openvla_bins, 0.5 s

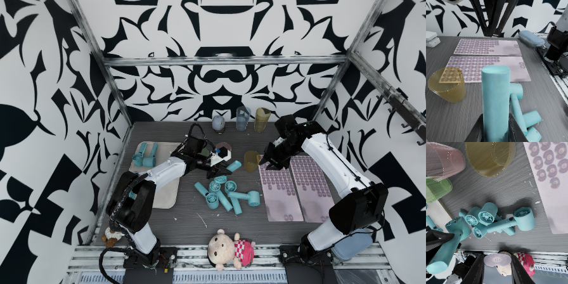R 212 94 786, -41 53 75, 82 57 4, 27. L 68 118 814, 92 28 26, -5 75 -66, 22. Camera 887, 0 -62 -78

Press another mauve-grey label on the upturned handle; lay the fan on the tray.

92 117 114 139 96 106 58 128 128 128 128 128 128 31
